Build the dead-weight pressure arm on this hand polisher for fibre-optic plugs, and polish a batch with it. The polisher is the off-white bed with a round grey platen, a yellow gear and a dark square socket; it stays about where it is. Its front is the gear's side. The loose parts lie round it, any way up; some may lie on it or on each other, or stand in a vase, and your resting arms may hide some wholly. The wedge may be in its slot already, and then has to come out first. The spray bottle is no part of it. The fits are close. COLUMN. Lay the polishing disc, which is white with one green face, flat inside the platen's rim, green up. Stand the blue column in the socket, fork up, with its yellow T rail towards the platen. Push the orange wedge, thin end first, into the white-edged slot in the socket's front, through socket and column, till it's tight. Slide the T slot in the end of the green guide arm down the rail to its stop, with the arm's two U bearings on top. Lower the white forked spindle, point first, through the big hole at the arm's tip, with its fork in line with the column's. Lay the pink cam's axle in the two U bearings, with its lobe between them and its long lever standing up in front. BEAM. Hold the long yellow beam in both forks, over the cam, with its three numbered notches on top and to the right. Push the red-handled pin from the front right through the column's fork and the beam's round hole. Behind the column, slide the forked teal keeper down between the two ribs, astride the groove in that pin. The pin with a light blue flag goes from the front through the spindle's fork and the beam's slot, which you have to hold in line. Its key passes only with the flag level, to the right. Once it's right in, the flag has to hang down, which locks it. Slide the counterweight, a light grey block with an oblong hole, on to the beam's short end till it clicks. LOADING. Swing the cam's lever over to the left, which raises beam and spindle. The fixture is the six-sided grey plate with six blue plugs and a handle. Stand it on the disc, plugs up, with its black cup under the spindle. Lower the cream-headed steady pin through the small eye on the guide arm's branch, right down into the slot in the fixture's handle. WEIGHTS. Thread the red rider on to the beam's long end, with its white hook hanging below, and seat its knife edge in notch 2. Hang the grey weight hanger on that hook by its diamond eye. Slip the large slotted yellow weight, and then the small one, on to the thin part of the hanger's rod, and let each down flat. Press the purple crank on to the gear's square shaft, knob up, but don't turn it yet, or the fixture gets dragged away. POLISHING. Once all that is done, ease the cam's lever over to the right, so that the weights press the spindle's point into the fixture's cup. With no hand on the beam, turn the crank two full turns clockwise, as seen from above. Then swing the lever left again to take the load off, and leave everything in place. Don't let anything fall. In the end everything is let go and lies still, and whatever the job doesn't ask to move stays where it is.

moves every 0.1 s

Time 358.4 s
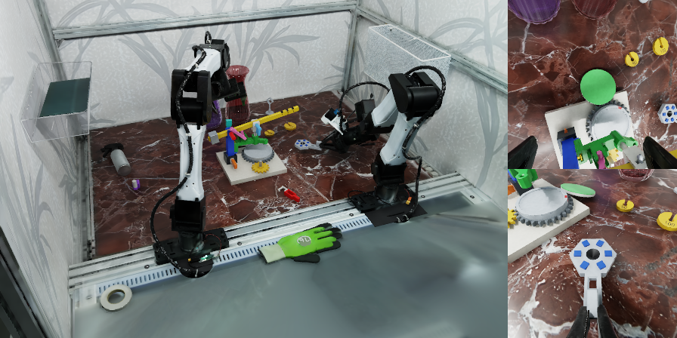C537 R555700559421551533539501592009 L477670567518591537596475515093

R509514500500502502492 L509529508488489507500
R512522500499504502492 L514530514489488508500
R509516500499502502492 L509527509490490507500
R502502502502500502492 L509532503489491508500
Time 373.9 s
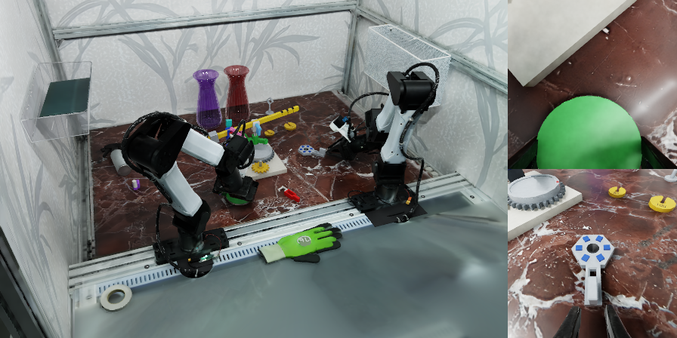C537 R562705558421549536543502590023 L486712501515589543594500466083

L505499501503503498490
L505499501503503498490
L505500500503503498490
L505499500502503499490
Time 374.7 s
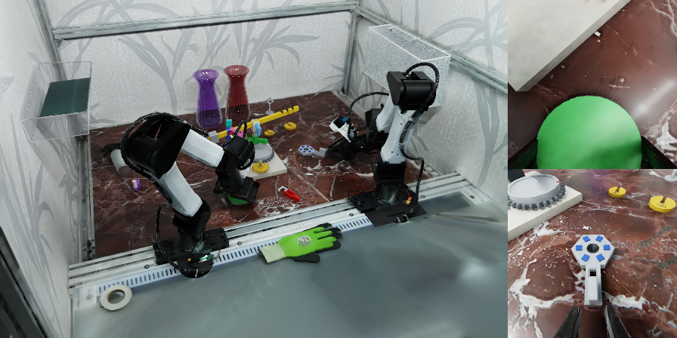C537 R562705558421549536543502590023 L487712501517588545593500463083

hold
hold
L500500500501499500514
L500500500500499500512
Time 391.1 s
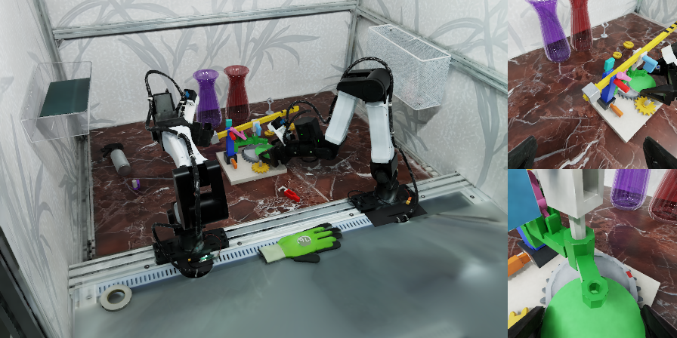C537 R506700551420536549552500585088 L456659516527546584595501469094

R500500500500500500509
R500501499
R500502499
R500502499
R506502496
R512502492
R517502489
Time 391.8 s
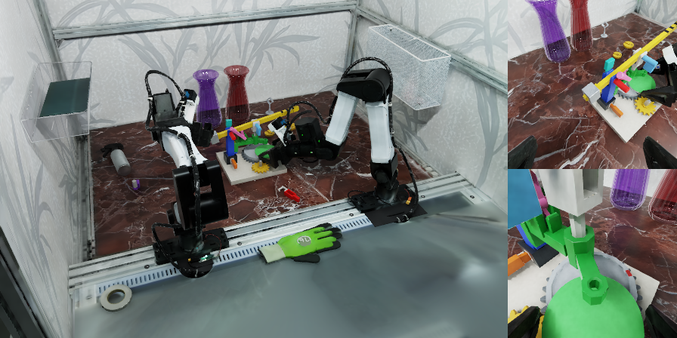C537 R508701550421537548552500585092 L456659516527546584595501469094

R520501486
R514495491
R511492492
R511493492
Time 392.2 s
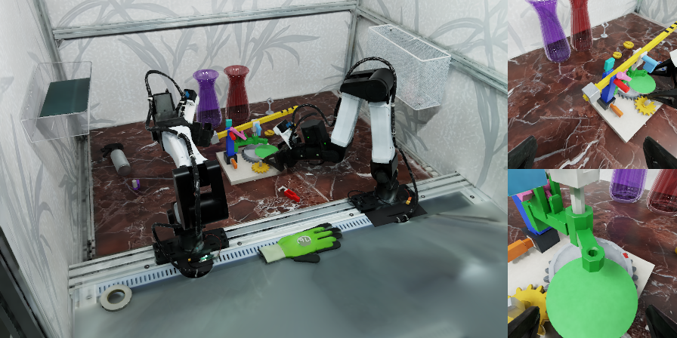C537 R512702548421538548552500585092 L456659516527546584595501469094

R513496490
R510496492
R508495494
R509495494
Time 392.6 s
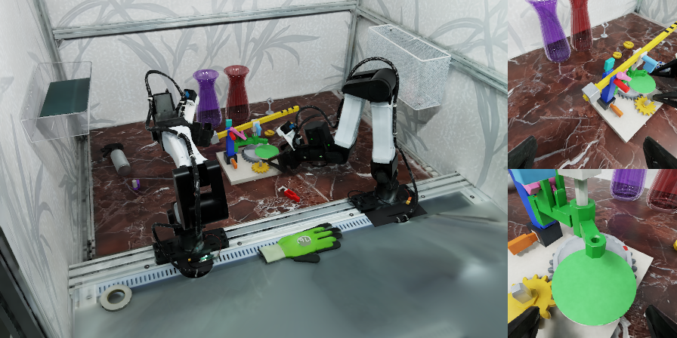C537 R514702546421538548552500586092 L456659516527546584595501469094

R511495493
R511496493
R509496494500500501500
R507496496500500501460
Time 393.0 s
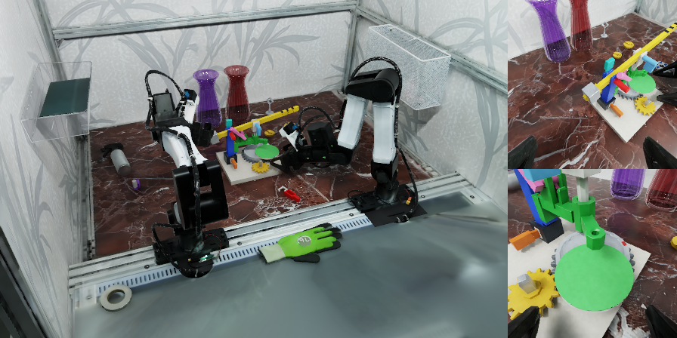C537 R516702545421537548552500586083 L456659516527546584595501469094

R505496497500500501460
R505497497500500500471
R505498497500500500491
R505498497500500500495
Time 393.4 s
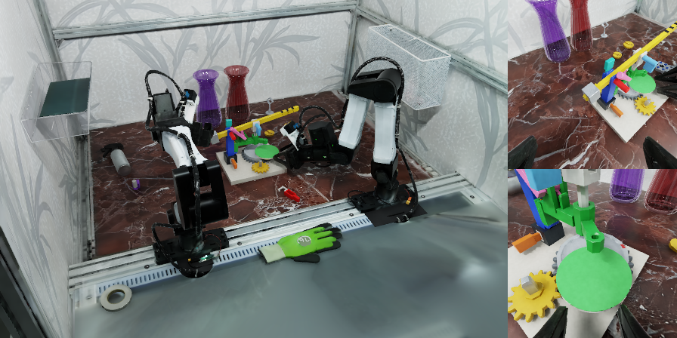C537 R517700545420536548552500586045 L456659516527546584595501469094

R504501497
R502502498
R501502499
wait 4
R499501501
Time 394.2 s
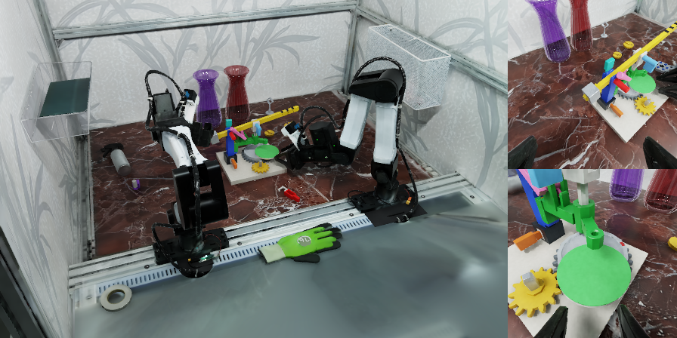C537 R517701544420537548552500586045 L456659516527546584595501469094

R497501502
R495501503
R493501504
R491501505
R490501506
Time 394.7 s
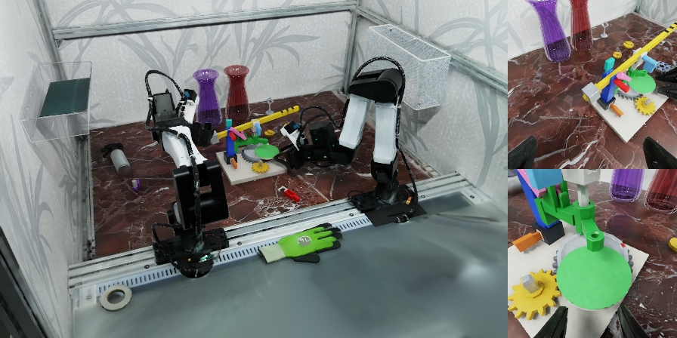C537 R517700545420537548552500586045 L456659516527546584595501469094

R490502506
R491502506
R491503506
R491504506
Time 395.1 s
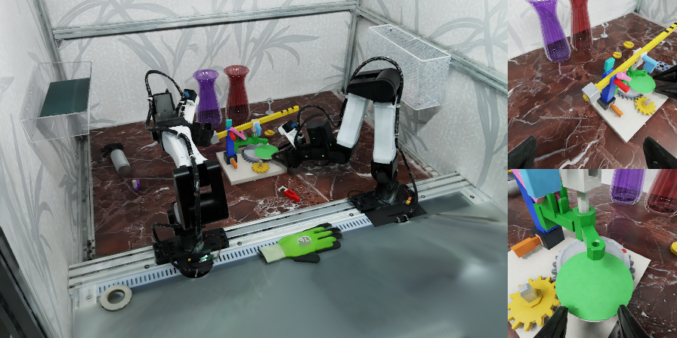C537 R515700546420536548552500586045 L456659516527546584595501469094

R490504506
R490504506
R491504506
R491504506
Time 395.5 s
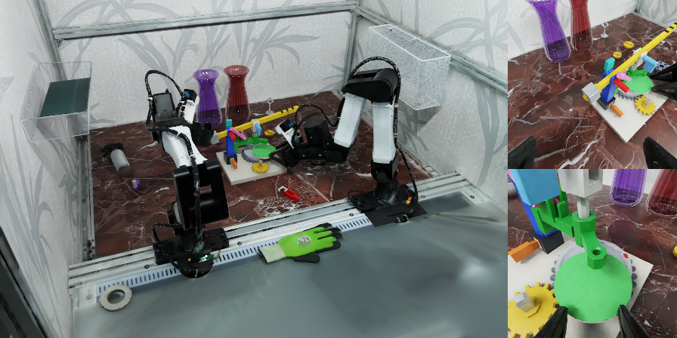C537 R513700547420536548552501586045 L456659516527546584595501469094

R491504506
R491504506
R491504506
R491505506
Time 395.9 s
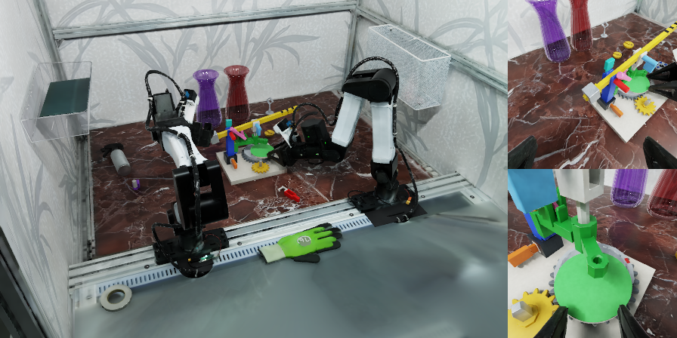C537 R511700548420536548552501586045 L456659516527546584595501469094

R493505506
R494505505
R496505503
R497505503
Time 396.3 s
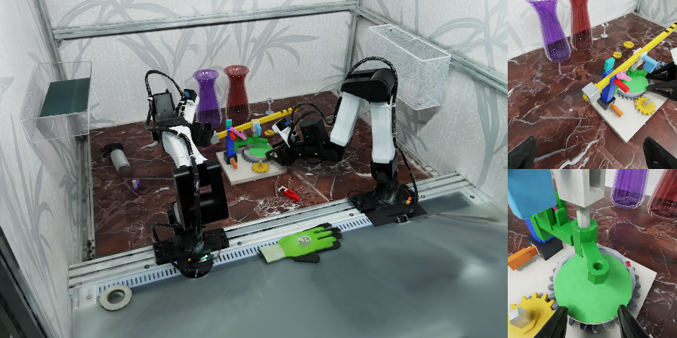C537 R510700548420536548552501586045 L456659516527546584595501469094

R497505503
R497505503
R498505502
R500505501
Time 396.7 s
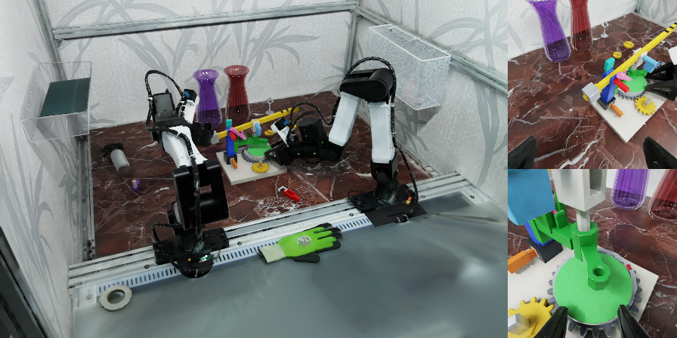C537 R509700549420535548552501586045 L456659516527546584595501469094

R501505500
R501505499
R501505499
R501505499
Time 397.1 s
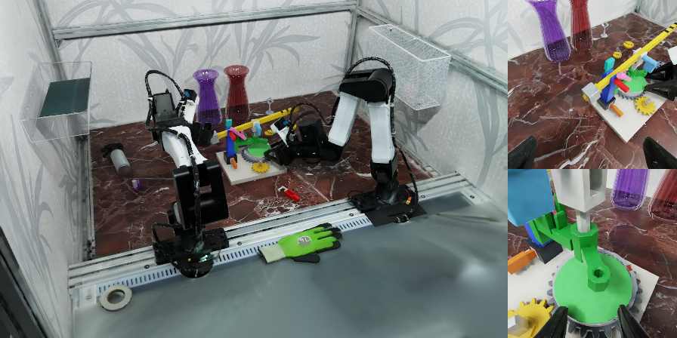C537 R508700549420535548552501586045 L456659516527546584595501469094

R502505500
R502505499
R502505499
R502505499
R502504499
R501505500
R500506500
R499506501
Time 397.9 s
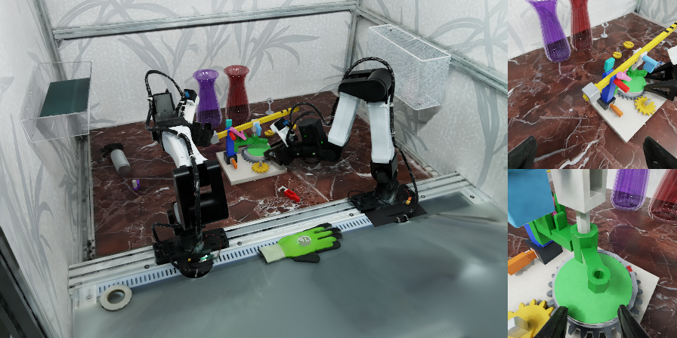C537 R508700549420535548552501586044 L456659516527546584595501469094

R498507502
R499507502
R499506502
R499502502
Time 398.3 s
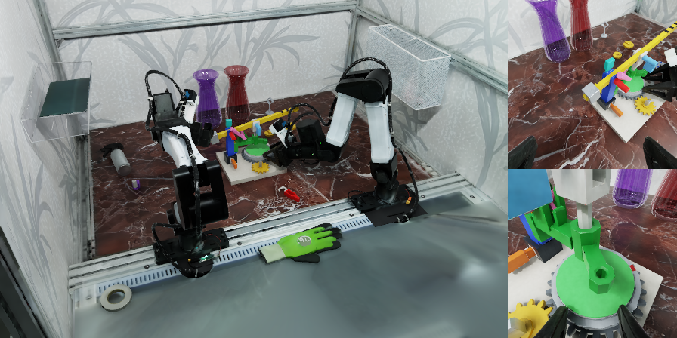C537 R507701549420536548551500586044 L456659516527546584595501469094

R499502503
R500502503
R500501503
R500502503
R500502503
R500501503
R500502503
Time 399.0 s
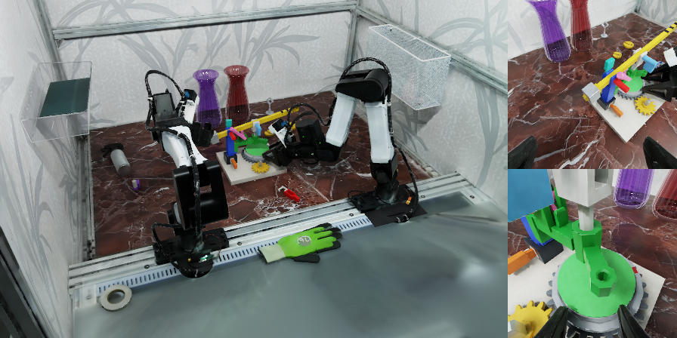C537 R507701549419536547551501586044 L456659516527546584595501469094

R501502502
R502502501
R503502500
R502502500
R502502500
R503500500
R504499499
R503496499
R503494500
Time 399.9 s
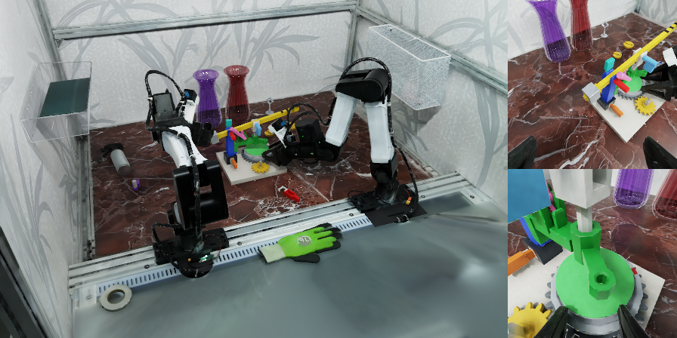C537 R507701550420536547551501586044 L456659516527546584595501469094

R502494500
R501494500
R500494499501500501465
R500494499501500501465
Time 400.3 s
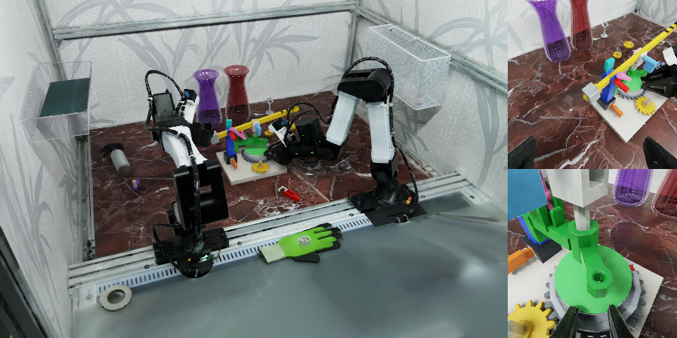C537 R507701550420538547551501586019 L456659516527546584595501469094

R500494500501500501482
R500494500
R500494500
R500494501
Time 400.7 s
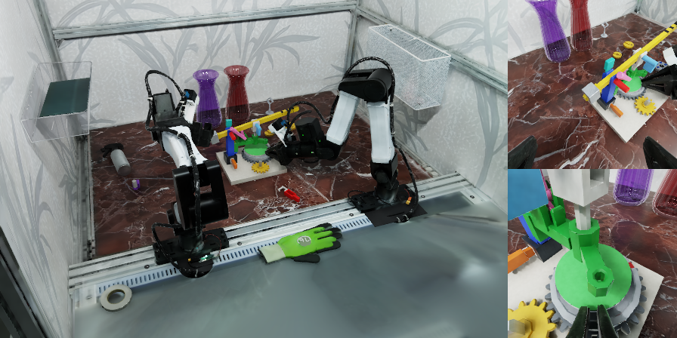C537 R507701549420538547551501586009 L456659516527546584595501469094

R499495501
R497495501
R497497501
R498499502
R498500501
R498501501
R498501501
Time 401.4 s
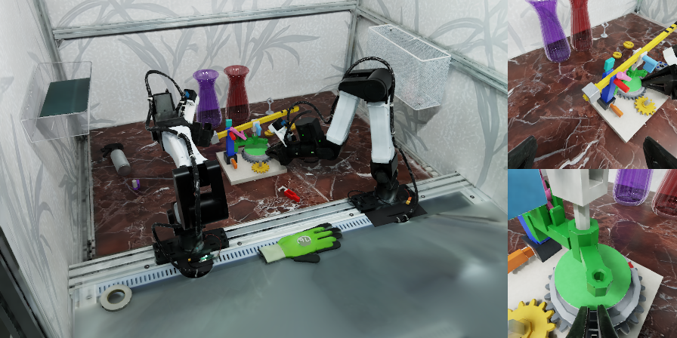C537 R507701550420538547551501586009 L456659516527546584595501469094

R498501501
R498501501
R498501501
hold
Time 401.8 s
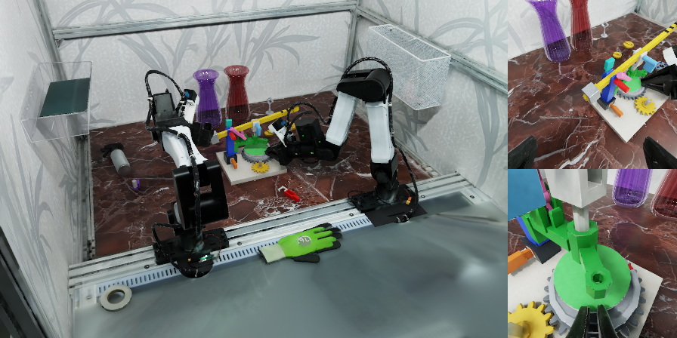C537 R507701550420537547551501586009 L456659516527546584595501469094

hold
hold
hold
hold
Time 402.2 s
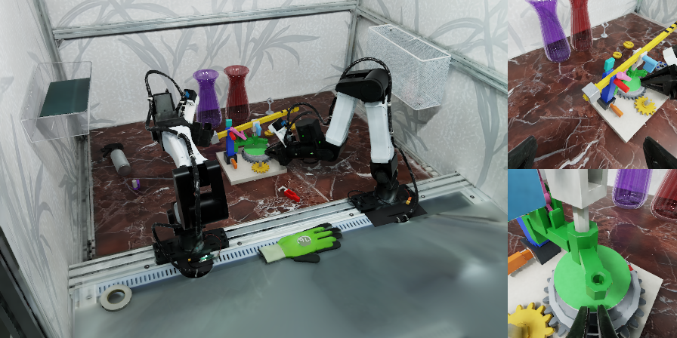C537 R507701550420536548551500586009 L456659516527546584595501469094

R502501499
R504501498
R506501498
R508501497
R507501498
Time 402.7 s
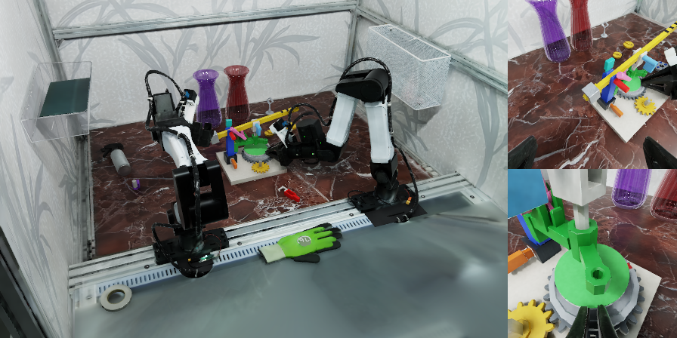C537 R508701550420535548551500586009 L456659516527546584595501469094

R505501498
R504501499
R504501499
R504501499
R504501499
R503501499
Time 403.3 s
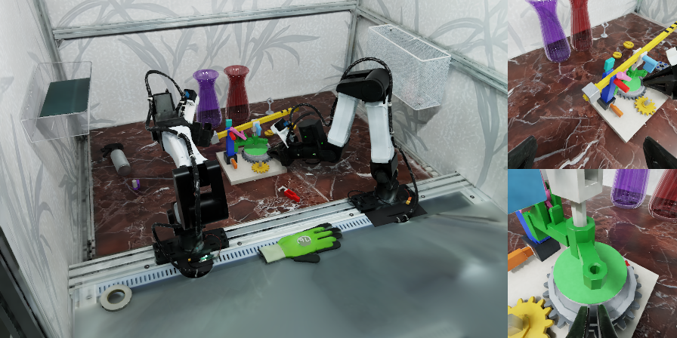C537 R509701550420536548552500586009 L456659516527546584595501469094

R502501499
hold
hold
hold
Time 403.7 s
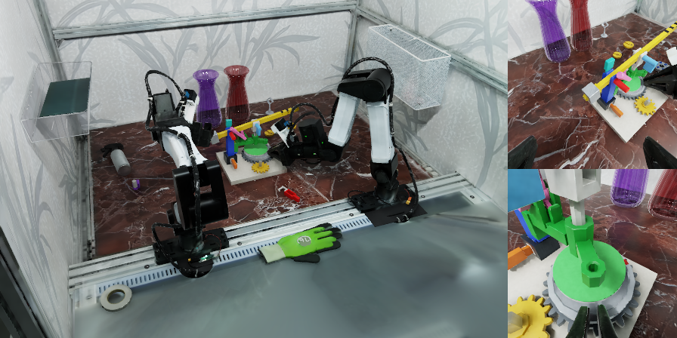C537 R509701550420536548552500586009 L456659516527546584595501469094

hold
R499497498501500501500
R498493497502500503500
R497491497502500503500
R494488497502499503500
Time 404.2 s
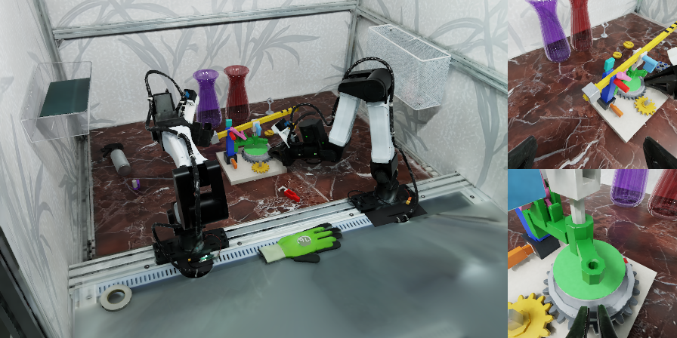C537 R510701549420536548552500586009 L456659516527546584595501469094

R493488500502500503500
R490487501502500504500
R487486502502500504500
R485486503502500504500
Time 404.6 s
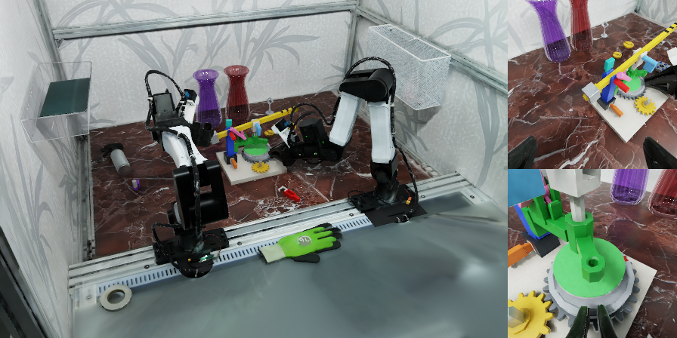C537 R510701549420537548552500586009 L456659516527546584595501469094

R483487505502500505500
R482488506502500505500
R483488505503500505500
R485489504503500505500
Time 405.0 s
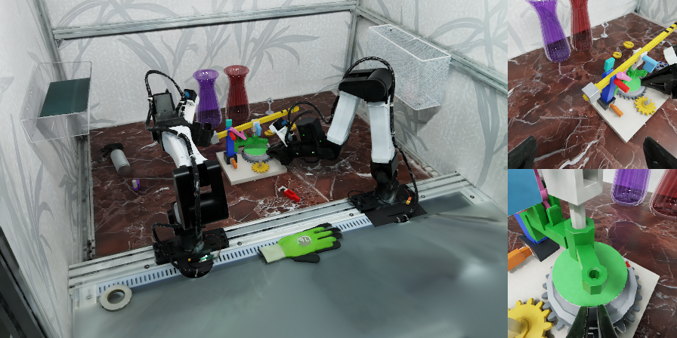C537 R508701550421538548551500586009 L456659516527546584595501469094

R487490503503500505500
R488491503503500505500
R489492503503500505500
R489493502503500505500
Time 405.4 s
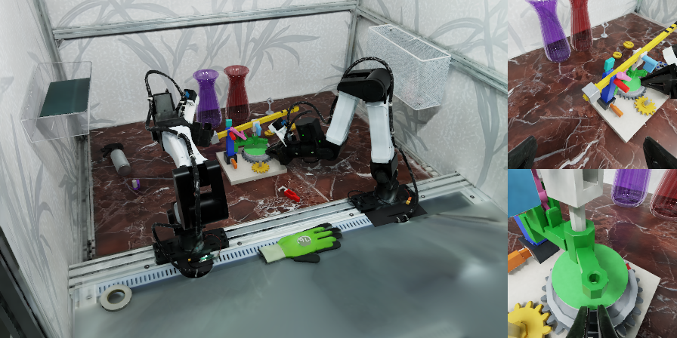C537 R507701550420537548551500586009 L456659516527546584595501469094

R490495502502500504500
R490496502502500504500
R491496501502500504500
R491496501502500503500
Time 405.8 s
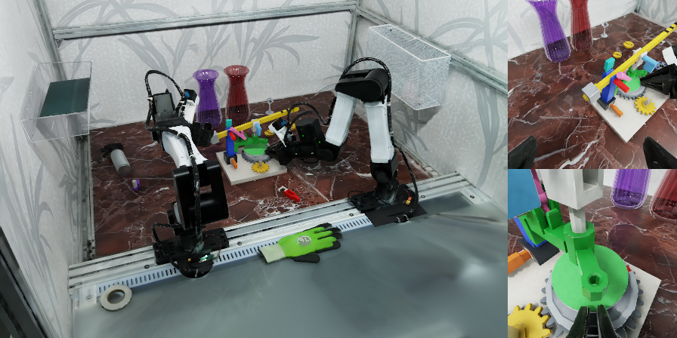C537 R507701551420536548551500586009 L456659516527546584595501469094

R491496501501500503500
R492496501501500503500
R492496501501500503500
R493496500
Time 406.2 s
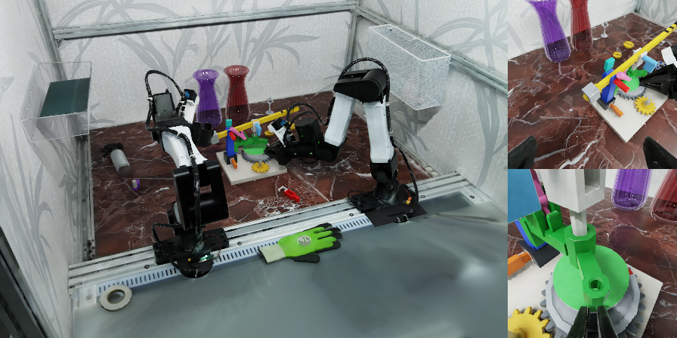C537 R506701551420535548551500586009 L456659516527546584595501469094

R495497500
R497497500
R498497501
R498497501
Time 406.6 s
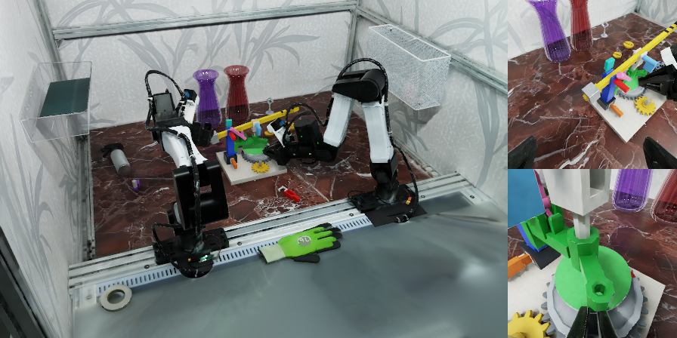C537 R505701551419534548551500586009 L456659516527546584595501469094

R498497500
R499497500
R499497500
R499497500
R499497500
R499498500
R499498500
R499498500
R499498500
R499498501
R500498501
R501498501 L502497506496501497460
R502497501 L504493511492502493460
